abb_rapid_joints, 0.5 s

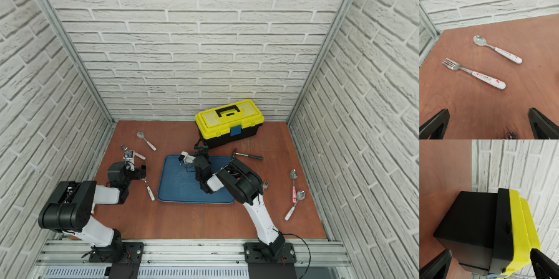R joints 44 129 61 62 42 -91, 464 -26 102, 100 1 -9, 9 8 99, 92. L joints 1 92 21 44 -3 8, 380 318 67, 89 6 -46, 0 -99 -13, 90. Camera -121 -58 895, 62 -1 -78, 0 -100 1
T_ROB_R: MoveAbsJ [43.5,128.5,60.9,61.9,42.4,-90.9], vmax, fine, tool0;
T_ROB_R: g_MoveTo 92.2;
T_ROB_L: MoveAbsJ [1.4,91.6,20.7,44.0,-2.9,7.7], vmax, fine, tool0;
T_ROB_L: g_MoveTo 89.9;

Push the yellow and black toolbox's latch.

T_ROB_R: MoveAbsJ [30.8,119.8,46.7,72.8,20.4,-90.8], vmax, fine, tool0;
T_ROB_R: g_MoveTo 87.2;
T_ROB_L: g_MoveTo 89.8;
